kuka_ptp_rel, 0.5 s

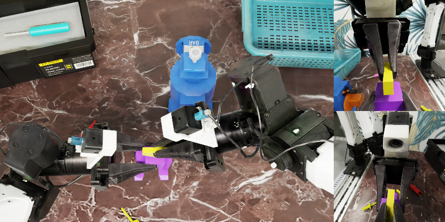R joints 35 81 58 -17 -56 -37, 213 14 241, -13 93 -35, 99 15 4, 10. L joints -25 84 22 64 65 2, 214 37 207, 1 -100 2, -100 -1 -6, 32. Camera 7 -2 857, 41 1 -91, 0 -100 -1

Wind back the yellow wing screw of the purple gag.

R: PTP_REL {A1 -0.29, A2 0.24, A3 0.32, A4 -0.34, A5 -0.16, A6 -0.25}
R: GRIP(34.1)
L: PTP_REL {A1 -0.12, A2 0.11, A3 0.01, A4 0.15, A5 -0.20, A6 0.03}
L: GRIP(0.0)
